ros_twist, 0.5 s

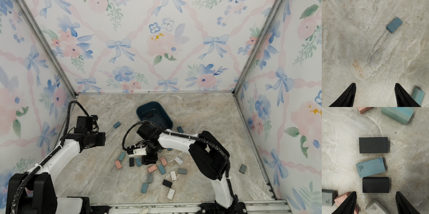R 252 47 34, -3 34 -94, 100 9 0, 60. L 332 294 104, 50 0 -86, -1 -100 0, 56. Camera -113 -22 907, 63 -2 -78, -2 -100 0

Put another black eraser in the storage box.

right_twist: {linear: {x: -0.001, y: 0.008, z: -0.024}, angular: {x: 0.00, y: 0.00, z: 0.00}}
right_gripper: {position: 0.060}
left_twist: {linear: {x: 0.000, y: 0.000, z: 0.000}, angular: {x: 0.00, y: 0.00, z: 0.00}}
left_gripper: {position: 0.057}
